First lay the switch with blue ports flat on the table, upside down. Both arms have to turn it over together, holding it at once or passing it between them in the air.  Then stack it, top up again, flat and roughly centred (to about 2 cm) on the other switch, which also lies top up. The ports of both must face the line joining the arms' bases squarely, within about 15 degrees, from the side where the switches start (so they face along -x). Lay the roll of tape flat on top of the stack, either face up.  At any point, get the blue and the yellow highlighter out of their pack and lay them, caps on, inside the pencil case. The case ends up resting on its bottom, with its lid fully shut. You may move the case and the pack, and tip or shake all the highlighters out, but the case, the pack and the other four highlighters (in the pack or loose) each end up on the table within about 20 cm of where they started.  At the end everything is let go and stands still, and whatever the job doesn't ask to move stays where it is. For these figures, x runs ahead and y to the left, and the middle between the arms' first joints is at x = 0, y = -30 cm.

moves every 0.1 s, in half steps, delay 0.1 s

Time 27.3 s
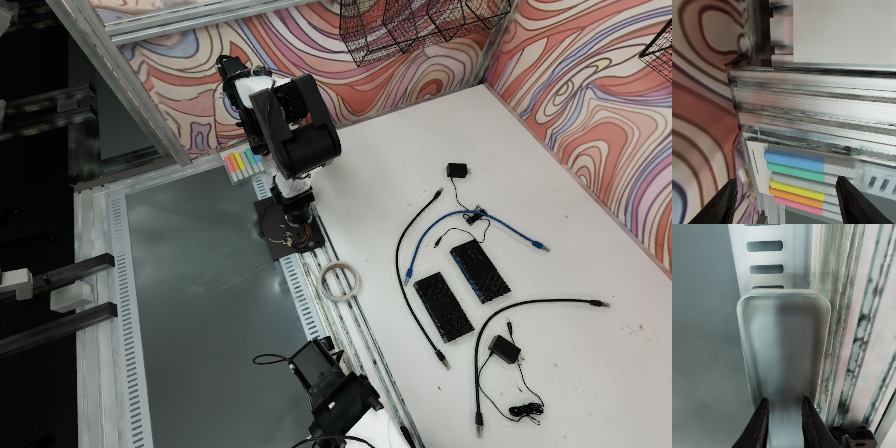C561 R504671243500600497594501534026 L449662402487595530536533413071

R498508506 L490494520
R498508506 L491494518
R498508506 L491494518
R498508506 L492496514
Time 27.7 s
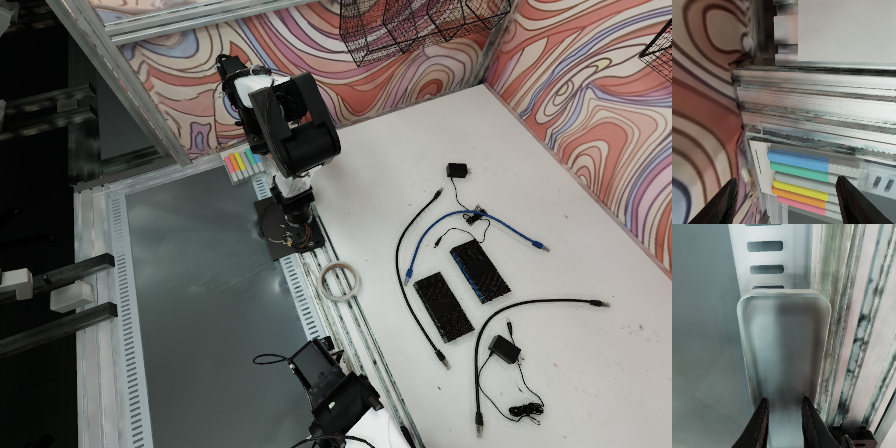C561 R504671243500600497594501534026 L448662403487594531536533413071

R498508506 L494496510
R498508506 L496498505
R499508504
R499508504
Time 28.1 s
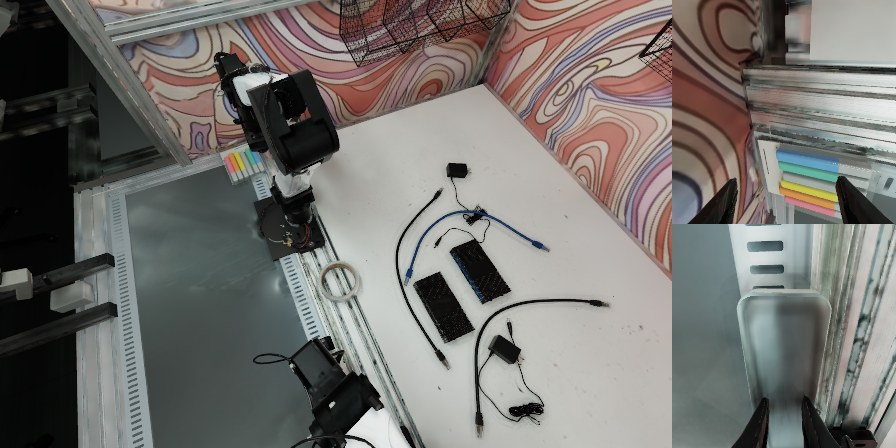C561 R504671243500600497594501534026 L447661404487594532535535413071

R499508504
R499508504
R499502502499498497500 L493508529517500507460
R503496499 L482514562533498515460
R500492500 L491542559531500514460
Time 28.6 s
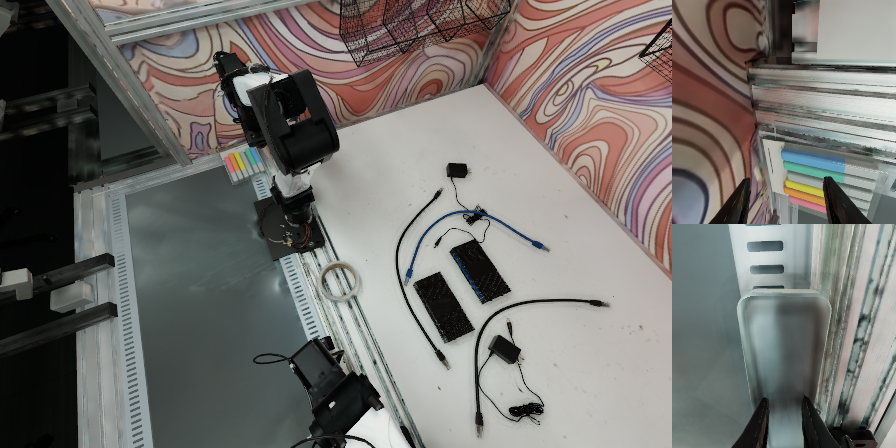C561 R504671243500600497594501534026 L446661408484591538534541415031

R499486502 L503566540522498509469
R499486504 L509568514510498502478
R495486507502498501500 L507560499503496499500
R495486507502498501515 L504536495
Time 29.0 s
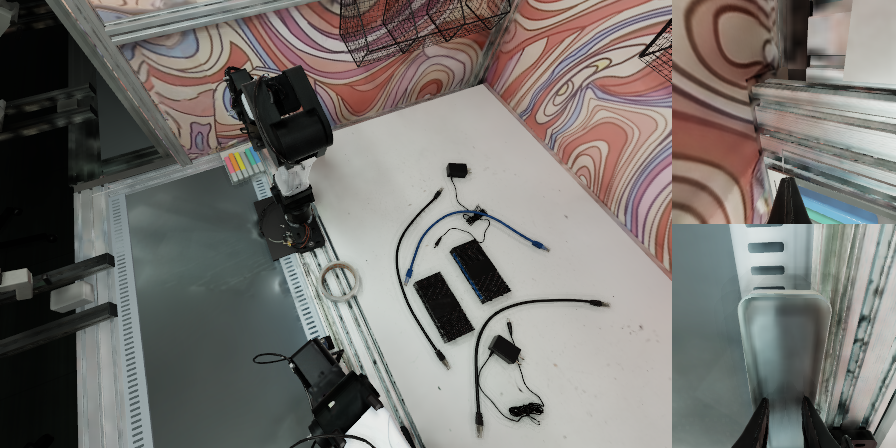C561 R504670244500600497594501534026 L447671410483589543532546417000

R496488505502498501515 L505524493499496497500
R496488505502498501526 L506516491
R498488506502498501518 L507514492
R498488506502498501510 L507512492
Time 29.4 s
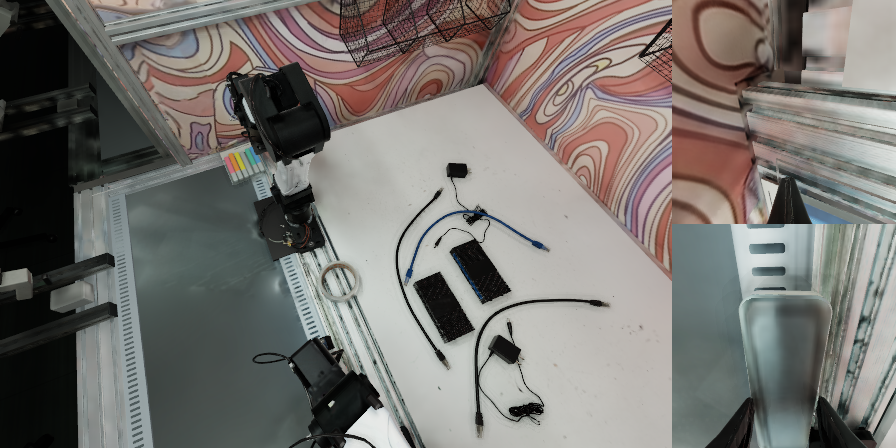C561 R504670244500600497594501535056 L447673411483589543532546417000

R496488505 L507512492
R499490504 L507512492
R500494500 L506512491
R503498499501500498516 L507512492
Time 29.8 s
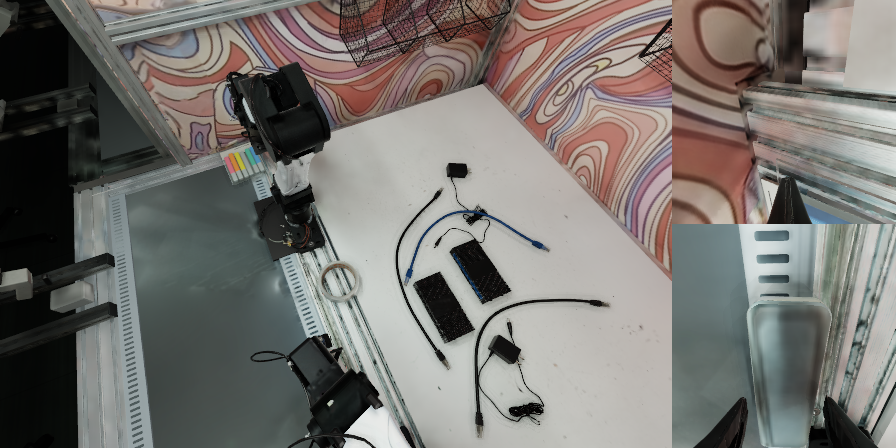C561 R504669244500600498594501535057 L447673411483589543533546418000

R500498500500502500516 L507510492
R499500504502502501509 L501506492499500497500
R498504506 L492504493
R496508505 L471500486503494493500
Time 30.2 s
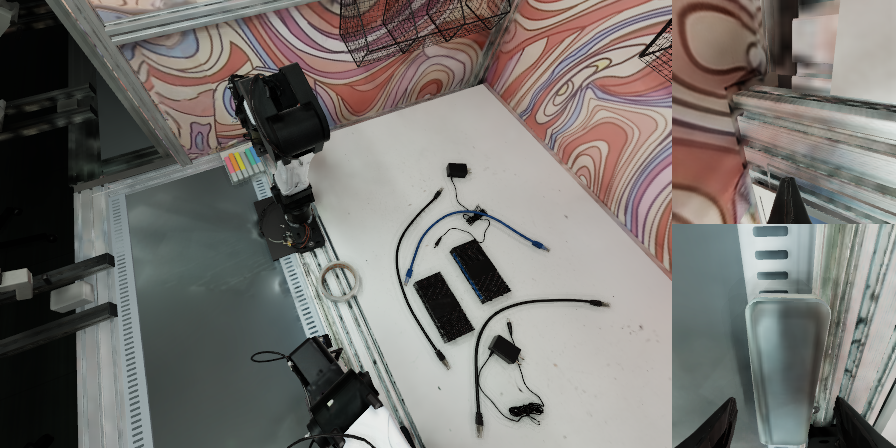C561 R504669244500600497594501535072 L448674410484589542534545418000

R499514504 L452498481504486489500
R499516502 L436496477508478486500
R503518499499500497500 L434492482510474485500
R504518495 L431486485514474486500
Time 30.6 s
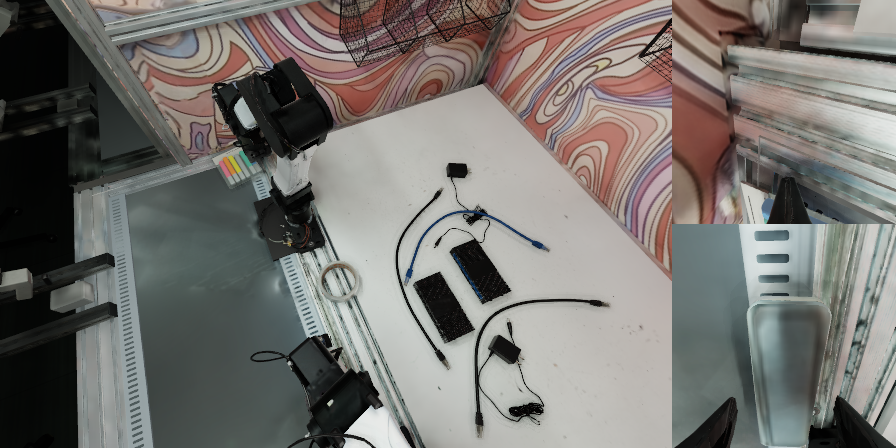C561 R503669245499600498594501535072 L439676405484589542550544425000

R507518494 L429486484514474486500
R506518496 L427486477514474486500
R506518496 L427488473515474484500
R504518495 L432490464510476485500
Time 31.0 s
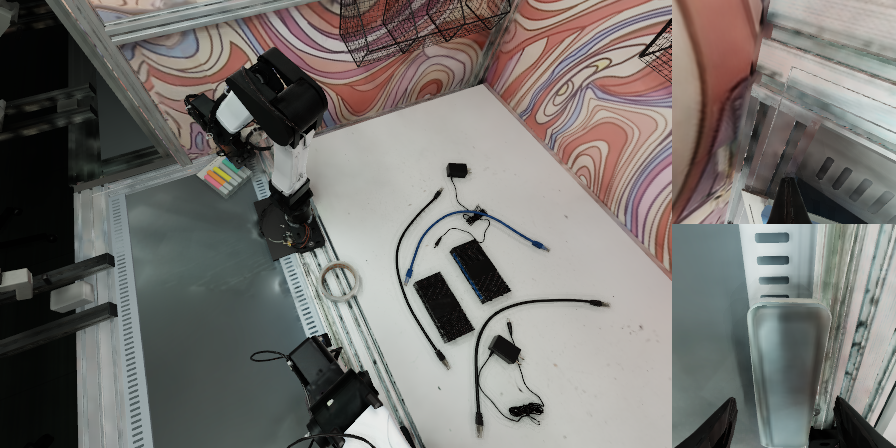C561 R503669245500600498594501535072 L427675400483588544567543439000

R505518493 L438492460506478485500
R504514495 L446492457500482483500
R503508497 L453494451497484481500
R502504501 L458496444490486481500
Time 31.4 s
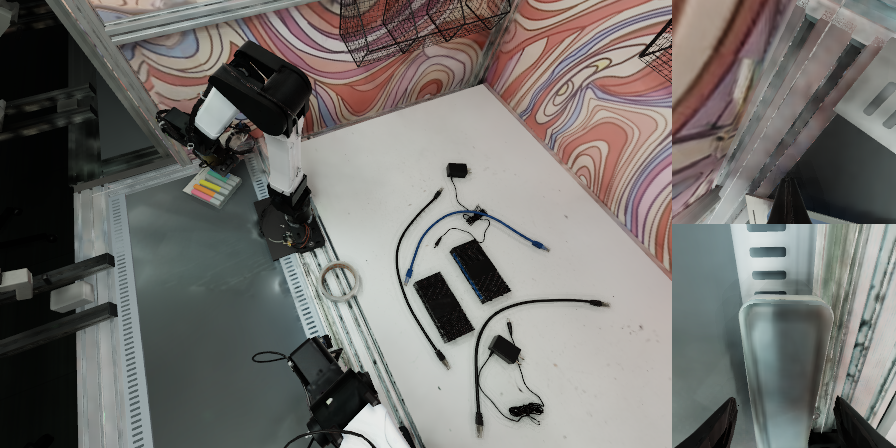C561 R504671244501600497594500535072 L416675393483589543579539452000

L467498437487488480500
L470498434482490480500
L469498432480490481500
L477496444482494486500
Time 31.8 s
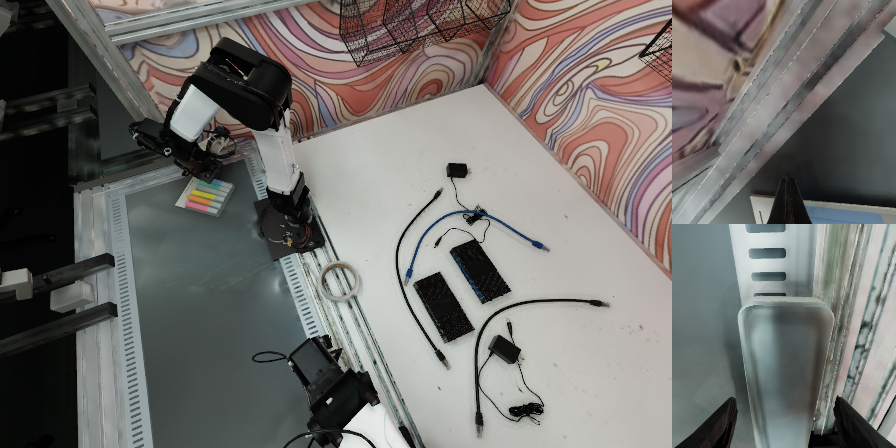C561 R504671244501600497594500535072 L408675384486592537586530459000

L485496457484498491500
L500498472488502491500
L507498481492504493500
L521490480490502487500
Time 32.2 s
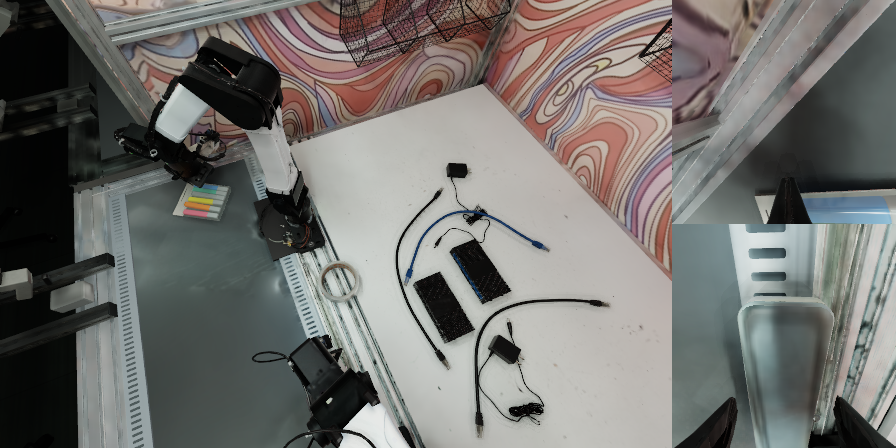C561 R504671244501600497594500535072 L406675381487593533588526460000

L531482476488500482500
L528454451475488477500
L521428431464476473500
L496424402452460470500
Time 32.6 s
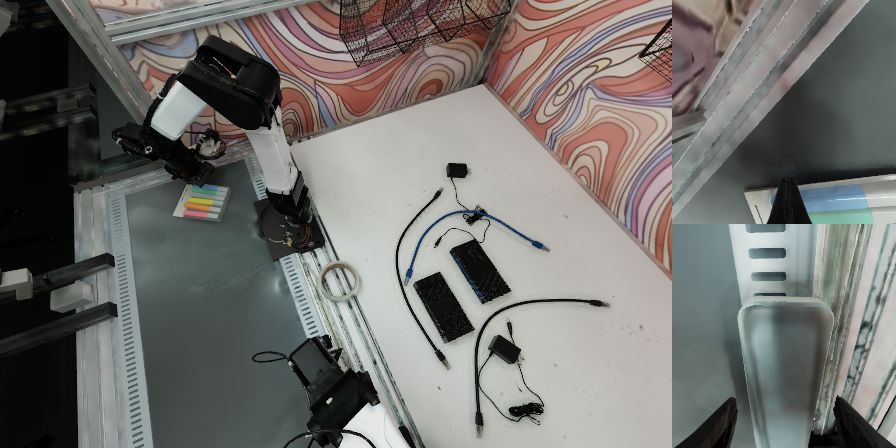C561 R504671244501600497594500535072 L408671377494596526591516461000

L482436379442448466500
L480470393452454468500
L488500416464464471500
L510504448479480477500
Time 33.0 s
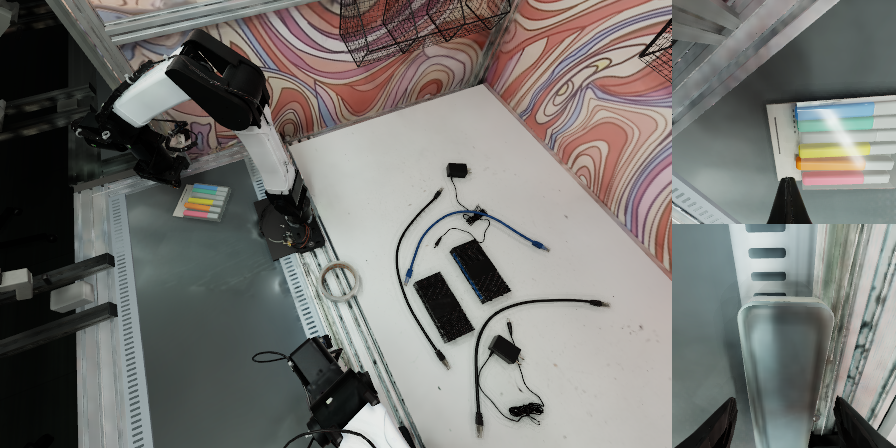C561 R504671244501600497594500535072 L399664364498600505598503481000

L514494469487490484500
L516488481491496490500
L515488484493498491500
L514490486495500491500
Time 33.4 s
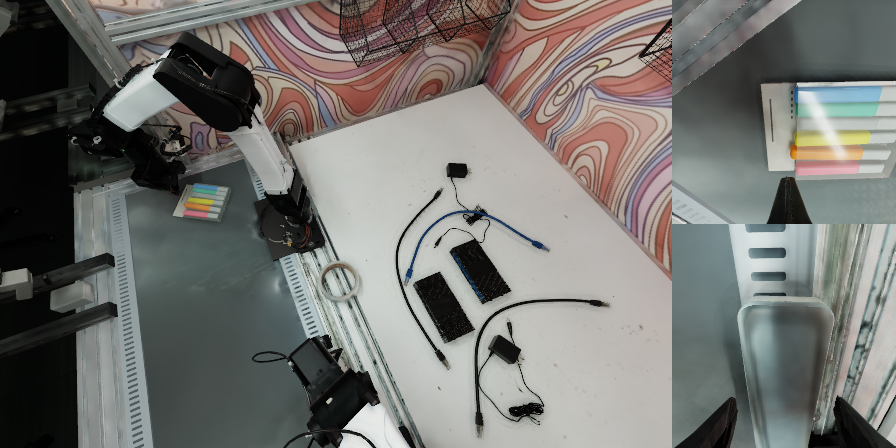C561 R504671244501600497594500535072 L399665362501600501599499486000

L513490488495500491500
L511492489496500494500
L510496491
L509500495
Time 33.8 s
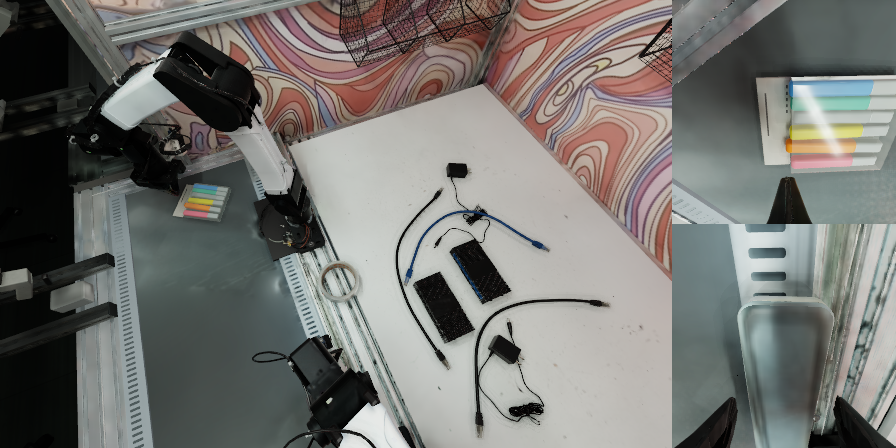C561 R504671244501600497594500535072 L400664360504600499599496486000

L503500497
hold
hold
hold
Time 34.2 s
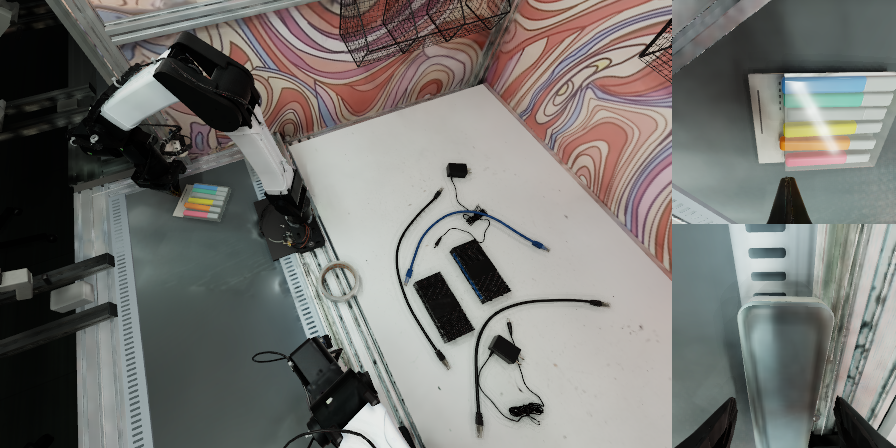C561 R504671244501600497594500535072 L401664360505600499599495486000

R500500500500500500472
R500500500500500500472
R500500500500500500483
hold
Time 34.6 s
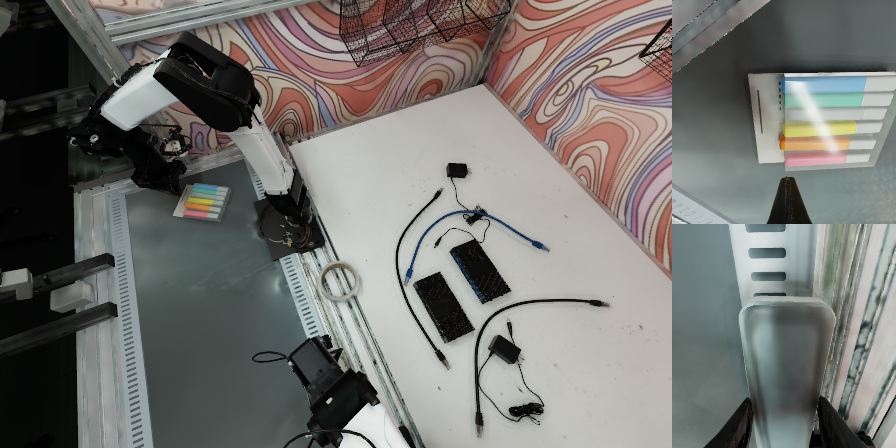C561 R504671244501600497594500535048 L401664360505600499599495487000

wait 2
R500500500500500500506
hold
R487496495
R476494490
R446492478 L491514490
R418490469 L483528478
R399490466500502504500 L478548470
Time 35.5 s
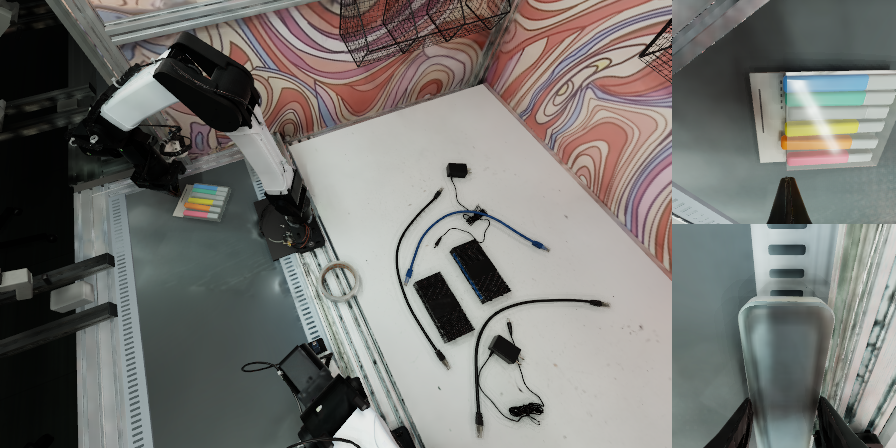C561 R499671241503600498592498539048 L399665359504600499599496487000

R397490467500506506500 L477562467
R409490474501508507500 L487560480
R420490479501510509500 L497554492
R444490490501510509500 L503536499
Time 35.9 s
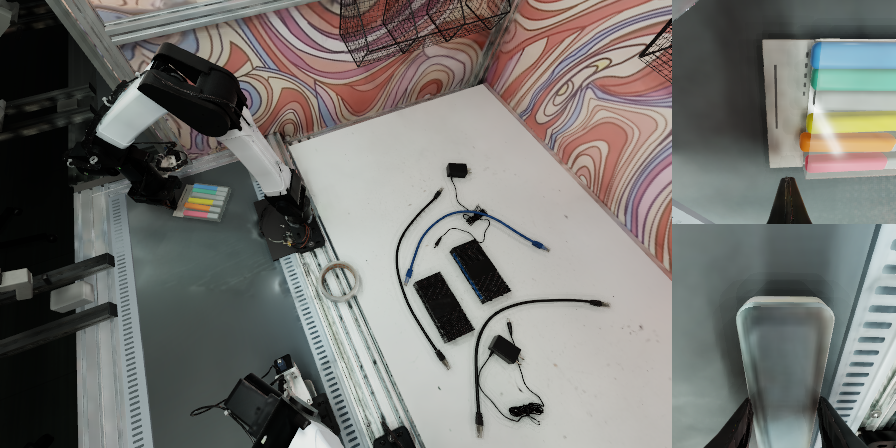C561 R487672235505600498591496540048 L396673354504600499599496487000

R462488498501508509500 L504522501
R473488502501506509500 L506514502
R478486502499504508500 L510512502
R480492503499502508500 L514512501
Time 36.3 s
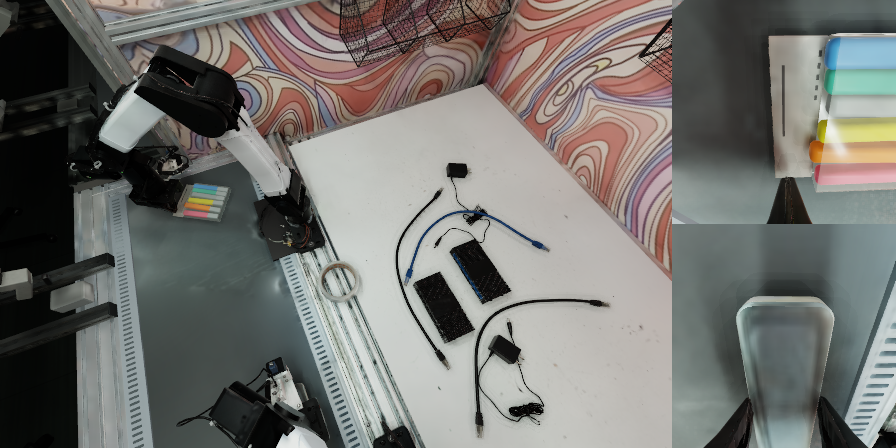C561 R484672235504600498593497537048 L395674354502600499599498486000

R481498503499500508500 L514512501
R487504506500500506500 L524510499500492496514
R491510505 L530506495499484497508
R495510502 L542502487501472498513
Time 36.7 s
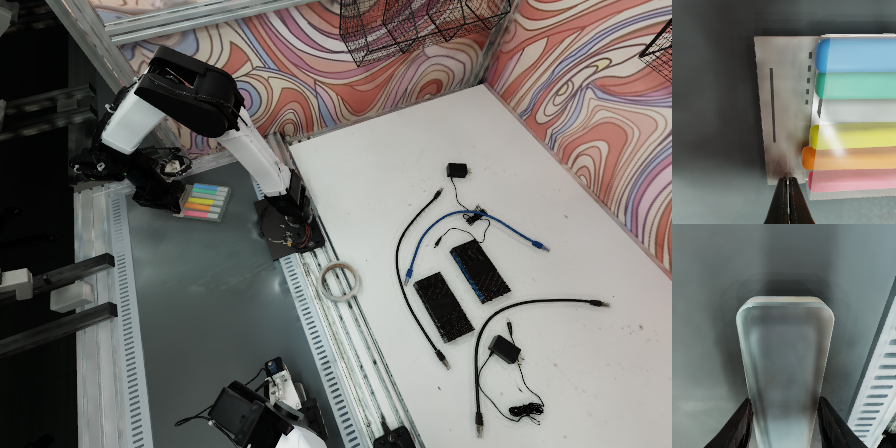C561 R483672235503600498593498537048 L398676354506600499599494487010

R496508499 L546492477501460503505
R503506499 L556490473500454500514
R506506500 L558490474500452500510
R512506503 L556492484499452502515
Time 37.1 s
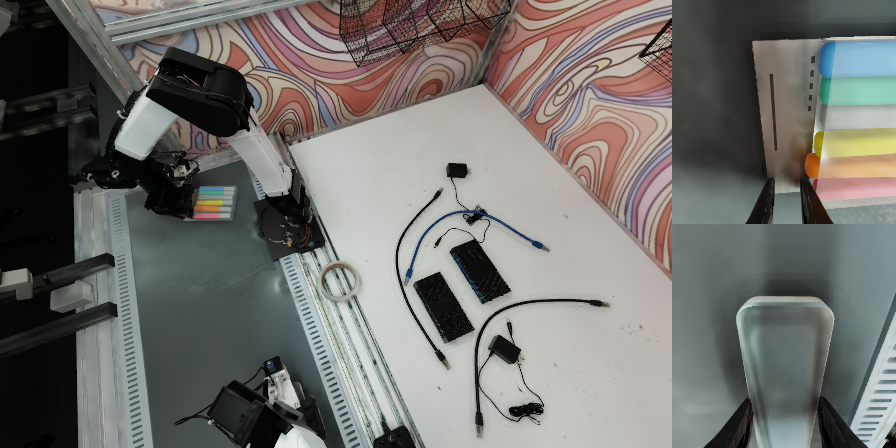C561 R483672236502600498593499537048 L406677350506600500600494505024

R519506506 L552490488500450504510
R525504508 L541488506500450504507
R531502508 L532488522500452504500
R529502507 L521490523500462504500
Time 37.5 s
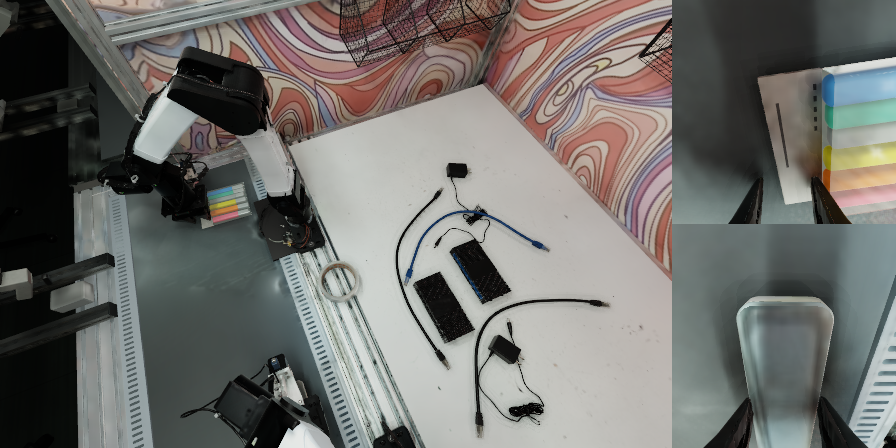C561 R485672237501600497594500535048 L414676349506600500596495527035

R524502505 L518490520501472503500
R518502503 L520492514503482499500
R514502501 L519494512503488497500
R513502501 L519494512503494497500
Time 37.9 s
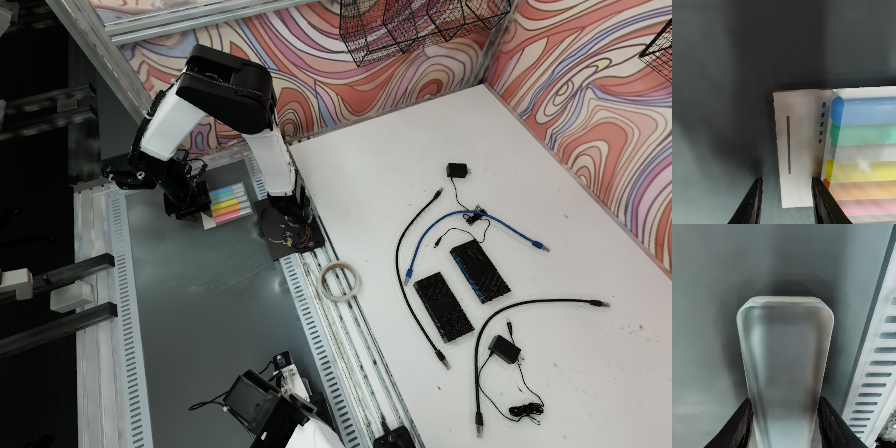C561 R486672237500600497593501536048 L414676350502600499593498536035

R513502501 L519492512504496495500
R513502501 L519492512504496495500
R511502500 L520492510504496495500
R508502501 L520494510504498495500
